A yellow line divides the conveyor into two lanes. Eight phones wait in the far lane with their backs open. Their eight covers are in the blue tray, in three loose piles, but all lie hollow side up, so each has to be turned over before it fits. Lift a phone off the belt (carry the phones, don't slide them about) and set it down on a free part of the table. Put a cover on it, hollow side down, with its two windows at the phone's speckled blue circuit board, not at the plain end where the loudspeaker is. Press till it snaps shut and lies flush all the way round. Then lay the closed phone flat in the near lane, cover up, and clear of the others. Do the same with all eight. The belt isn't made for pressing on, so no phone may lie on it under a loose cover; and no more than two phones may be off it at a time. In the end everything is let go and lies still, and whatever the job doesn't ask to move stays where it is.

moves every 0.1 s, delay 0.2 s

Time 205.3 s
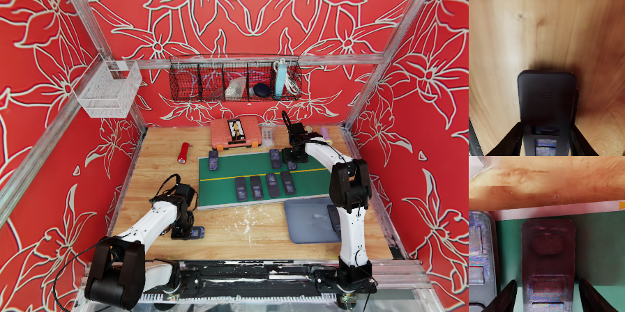C552 R560707400498595533600501505066 L446711314497600497497503600047

L503531491494501499490
L502533490494501499490
L500500500500500500490
hold
hold
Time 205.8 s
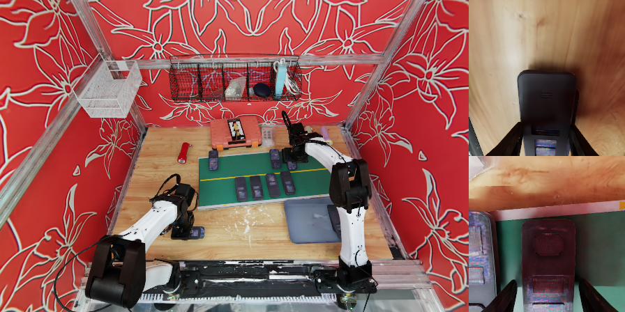C552 R560707400498594533600501504066 L446712314497600497497503600047

L501504498
R500500500500500500460 L501497499
R500500500500500500460 L501490498
R500500500500500500460 L503483499
R499500500500500501460 L505477501500500501490
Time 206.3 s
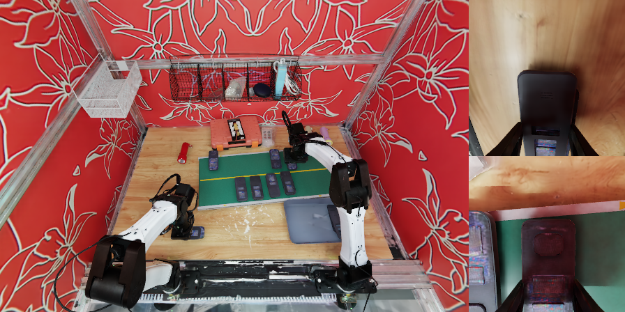C552 R560707400498594533600500504048 L446711314497600497497503600047

R499491500500500501460 L507480505503501500490
R499483499500500501460 L509487506505501500490
R498470497 L508494504504500501490
R498456496 L508497505504500501490
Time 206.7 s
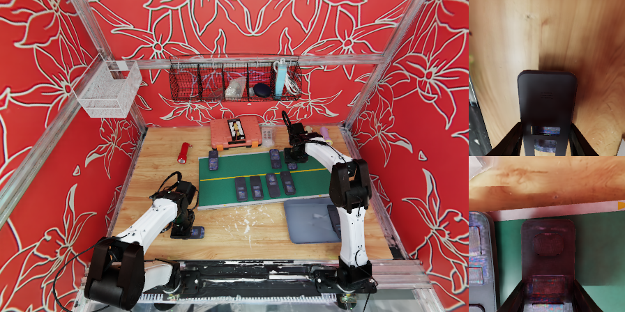C552 R560707399499595532600500504047 L447707314496600496497504600047

R491452489 L506497505504500500490
R485452480 L504497506504500500490
R480460469502499501490 L503497506504500500490
R478468463502498501490 L503497506504501500490
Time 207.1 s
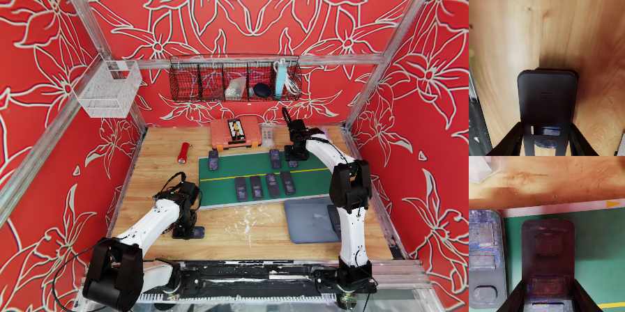C552 R559700397499595531600500504047 L448707313495600496496504600047

R479479461 L503497506503501499490
R481485463502500500490 L503497506503501499490
R481488467503500500490 L503497506503501499490
R479487470505501501490 L503497505503501499490
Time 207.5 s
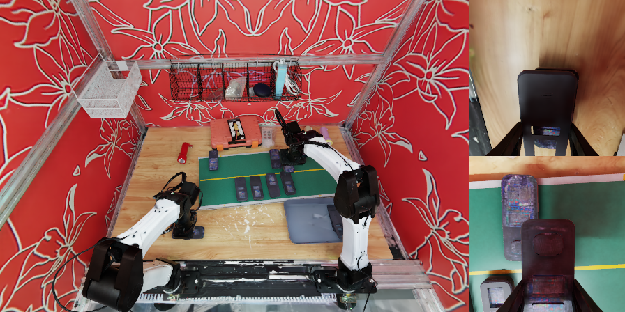C552 R551695383497596528600500508047 L448707314494600496496503600047

R479486472506501501490 L502497504
R479485472506501501490 L501498503
R479486472506501501490 L501499502
R479487472506502502490 L501499502
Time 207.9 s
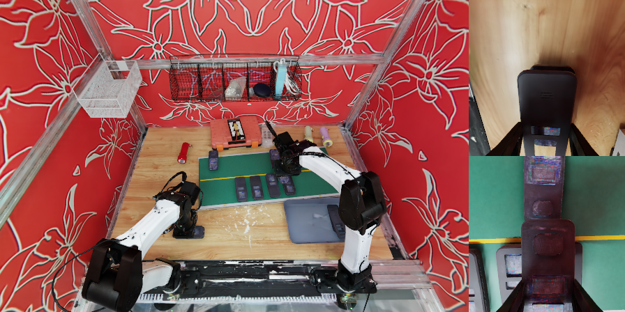C552 R543696371498596528599499511047 L449707314495600499497501600047

R480488471506502502490
R480489471505502502490
R479489472505502502490
R479489472505502502490
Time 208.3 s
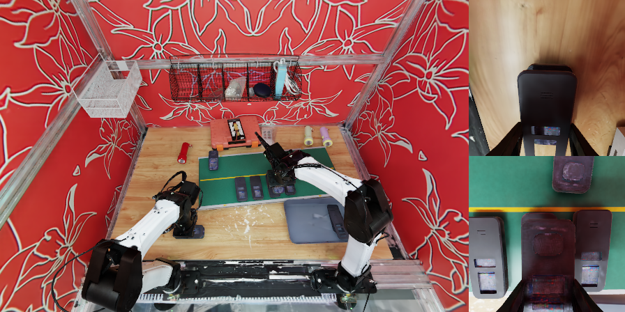C552 R536696359497596528599499513047 L449707315495600499497500600047

R480490471505502501490
R480490470505502501490
R481490470505503501490
R481491470504503501490
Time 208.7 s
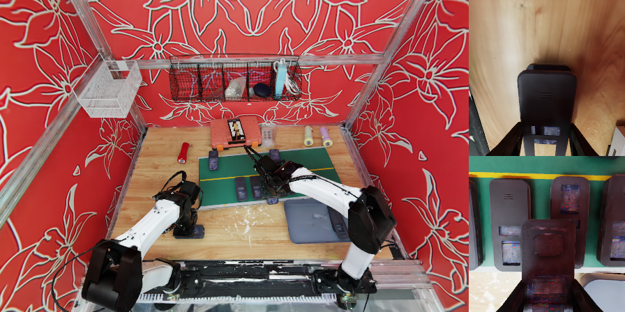C552 R529696349497596529599499515047 L449707315495600499497500600047

R482492470504503501490
R483492469503503501490
R485494468503503501490
R485494468503503501490
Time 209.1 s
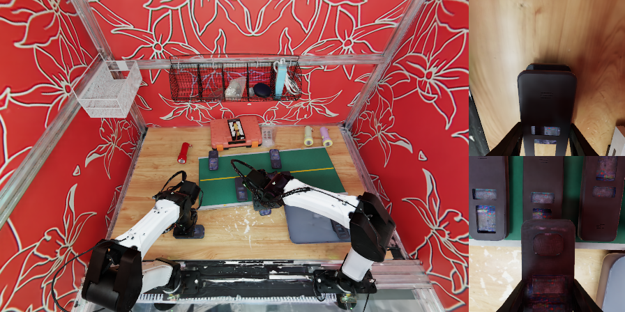C552 R520697336496595530599499517047 L449707315495600500497500600047

R485497469503503500490
R485499471503503500490
R488504475503503500490
R491510480503503499490
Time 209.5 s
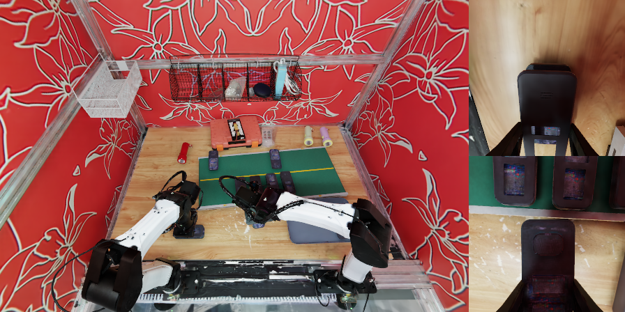C552 R512697324494595531598500518047 L449707315495600499497500600047

R495515487503503498490
R496518492503503498490
R497518497502503499490
R498517500502502499490
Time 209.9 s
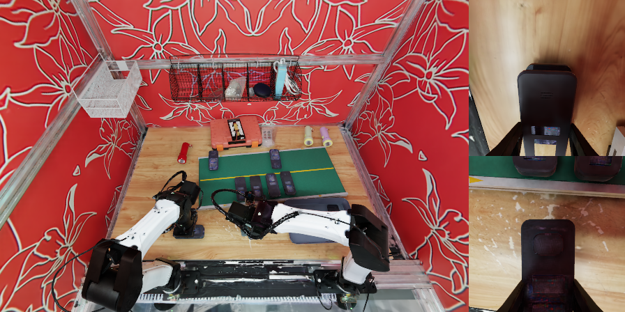C552 R509701317494595531598500518047 L449707315495600499497501600047

R498514502503502499490
R498512502503501499490
R499511501503501499490
R500510502
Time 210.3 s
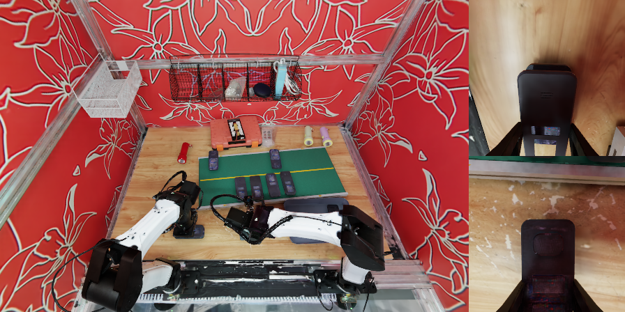C552 R508705316494595531599500517047 L449707315495600499497501600047

R500510502
R500510502
R500510502502500498490
R501510502502500498490
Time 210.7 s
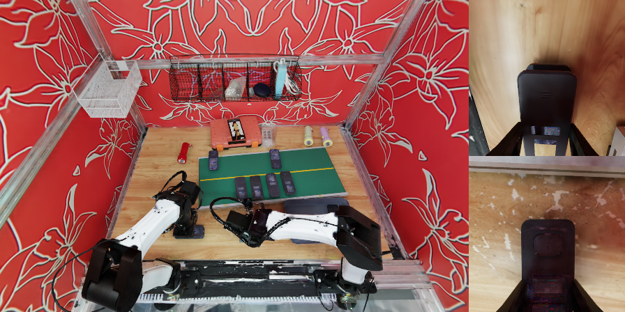C552 R508708315494595532599501517047 L449707315495600499497501600047

R501507502502500498490
R502505502502500498490
R502503503502500498490
R502503503502501498490
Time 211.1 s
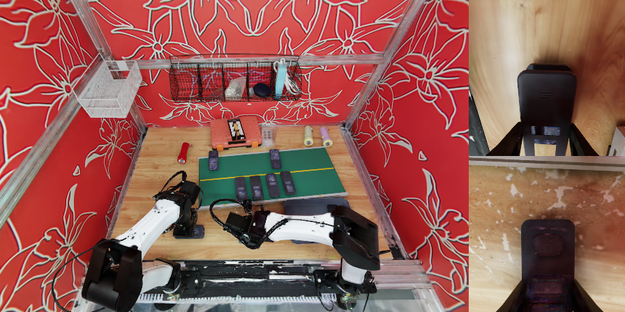C552 R507710315493595532599501517047 L449707315495600499497501600047

R503502503502501497490
R503503503502501497490
R503502503502500498490
R502500502
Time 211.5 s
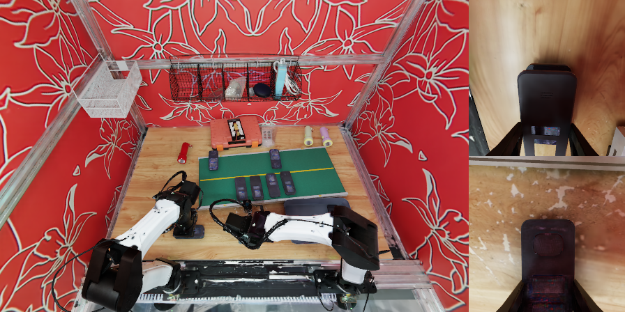C552 R507711315494594532599501517047 L449707315495600499497501600047

R501499501
hold
hold
hold
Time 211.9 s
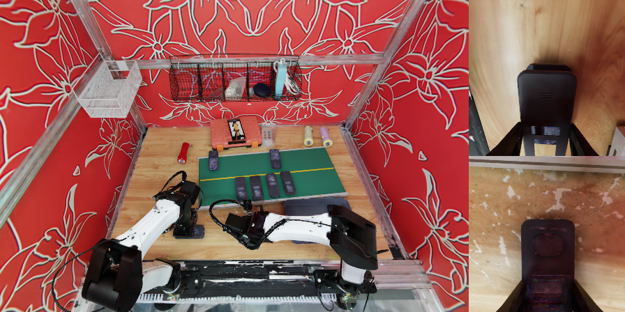C552 R508711316495594534599499516047 L449707315495600499497501600047

L502502500
L505505501501500500490
L505506501
L503507502
L500508501
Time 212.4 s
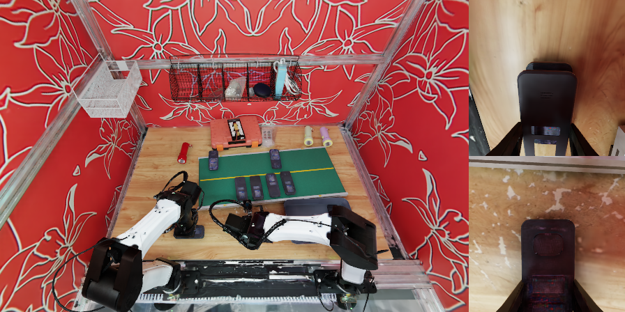C552 R508711315495594534599499516047 L450707315495600499499501600047

L499510500
L499512498
L498513498
L498514497
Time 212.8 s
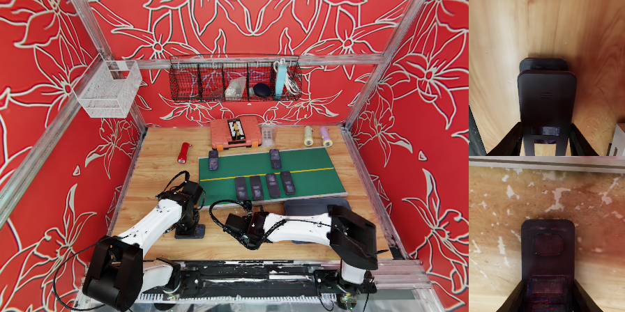C552 R508711315495594534599499516047 L450708316495600500499500600047

L500515498500499499490
L501517496498499499490
L501518494497499499490
L501518493497499499490
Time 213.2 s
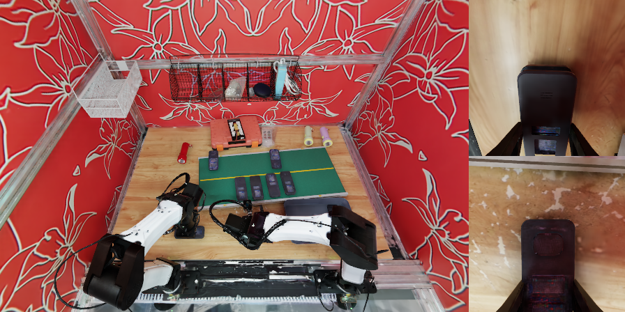C552 R508711315495594534599499516047 L449710315493600500498500600047

L500517492497499498490
L500517491496499498490
L500519489496499499490
L500522487495500499490
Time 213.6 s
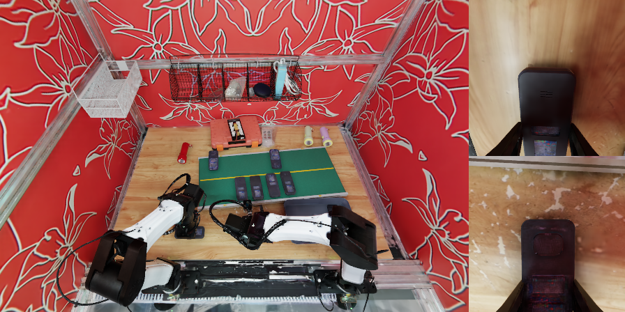C552 R508711315495594534599499516047 L449712315492600499498501600047

L499524486494500499490
L499525484494499499490
L499527484493499499490
L499529484493499499490
L498531482492499500490
L498533481492499500490
L497536479491499500490
L500500500500500500490
hold
L499502498
L500504498
L500504498
R500501500 L500499498
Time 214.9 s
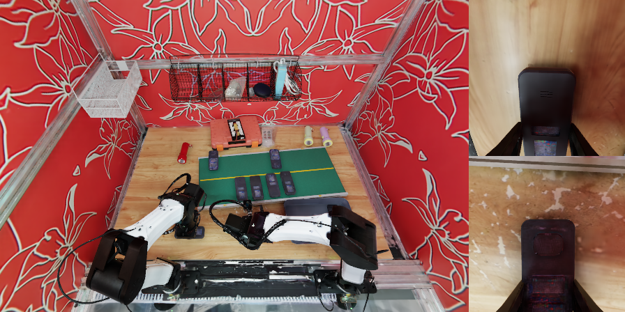C552 R508711315495594534599499516047 L449712315492600498498502600047

R500502500 L500494498
R500504500 L500488498
R499504500 L500483498
R498505501 L500485499
R498506501 L500490498
R498507501 L500495496
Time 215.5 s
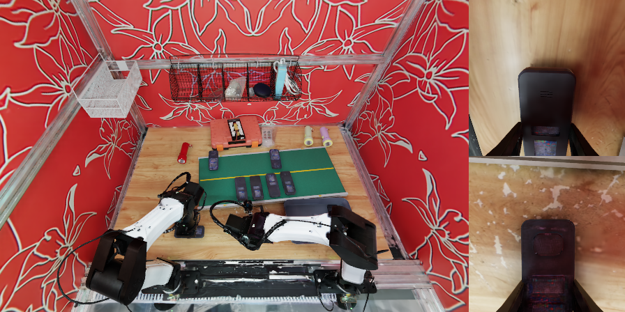C552 R508712315496594534599499516047 L449709316492600498498502600047

R498508501 L500496496
R499507501 L500496498
R499507501 L500496498
R499506500499500499521 L500496499
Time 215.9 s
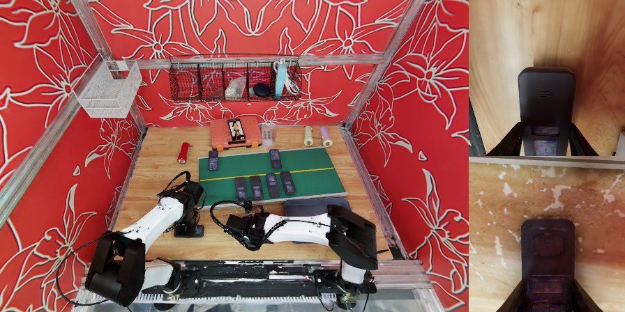C552 R508712315494594534599500516047 L449708315492600497498503600047

R499506500499500499521 L500497500
R500506500499500499519
R500506500
R500506500
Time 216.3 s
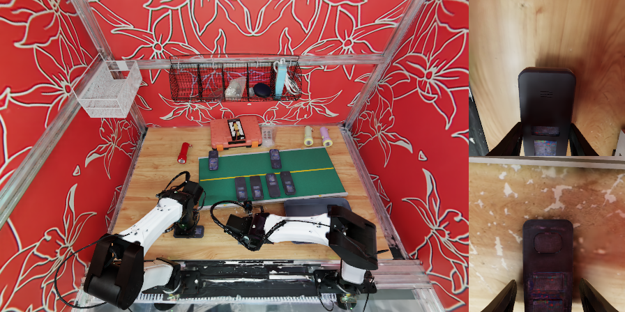C552 R508713315494594534599500516067 L449707315492600497498502600047

R500506500
R500505500
R500503500
R499492500
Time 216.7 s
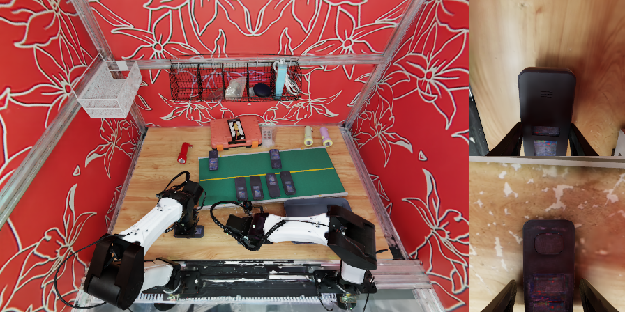C552 R508714315495594534599499516067 L449707315492600497498502600047

R499482500
R499468500
R500456501499501500500
R510452500
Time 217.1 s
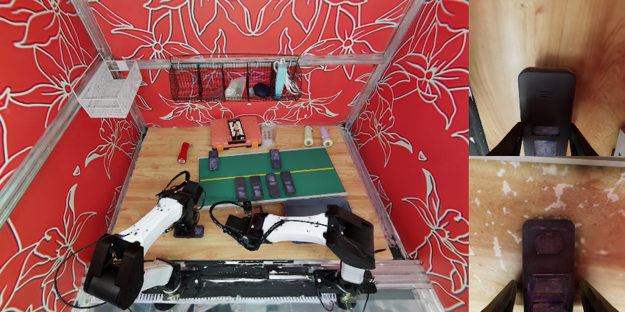C552 R508712315496594533599499517067 L449707315492600497498502600047

R521450499498501501500
R536462498496501500496
R545472499494502500500
R551485499493502499500
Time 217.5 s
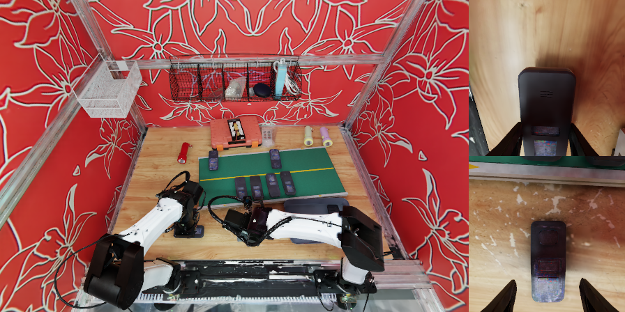C552 R510700316494594532599500517066 L449707315492600497498502600047

R553493496492501498500
R550496496493501498500
R547495496494500500500
R547495496494500500500
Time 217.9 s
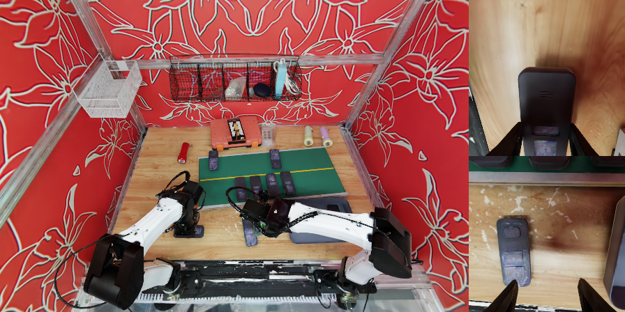C552 R525697317497596526599499513064 L449707315492600497498502600047

R547495496494499500500
R546495496495499500500
R546497495495499500500
R546497494494499500500
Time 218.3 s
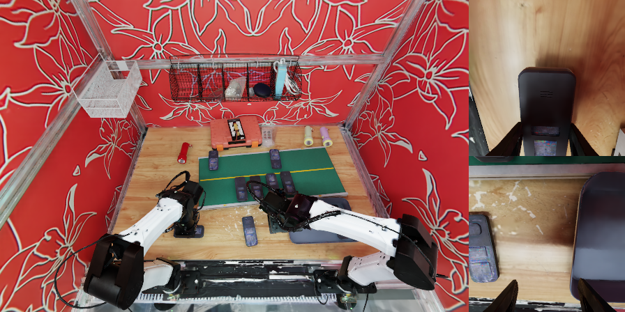C552 R540696317498598522599500510064 L449707315492600497498502600047

R546497495494499500500
R545498494494498500500
R545499493494497500500
R545499492494497500500
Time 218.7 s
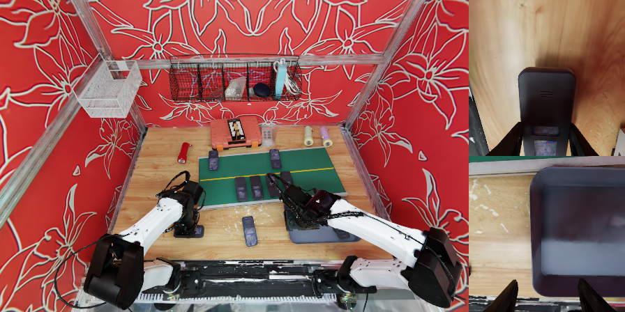C552 R554695318499598517600500507064 L449707315492600497498502600047

R544498492494496500500
R544499492493496501500
R543499491493495501500
R542500491493495501500
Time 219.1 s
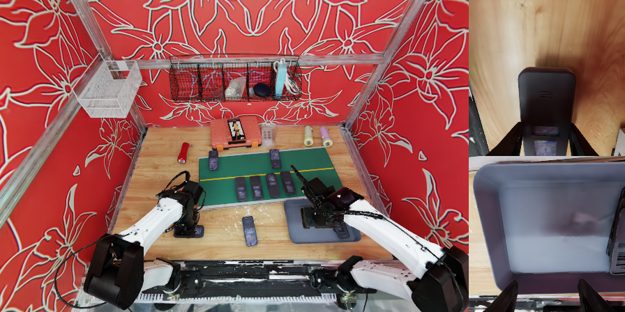C552 R567695319499599513600500504064 L449707315492600497498502600047

R540500491494494501500
R535501491494494501500
R532502491493494501500
R525505492494494501500
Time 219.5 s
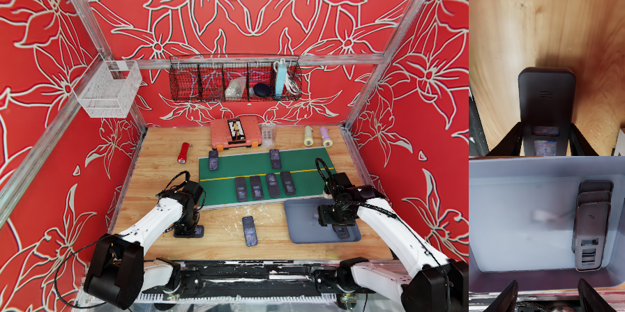C552 R583695319500600508600500502064 L449707315492600497498502600047

R521506493495495502500
R515507495497495502500
R511508496498496502500
R507511497498497502500
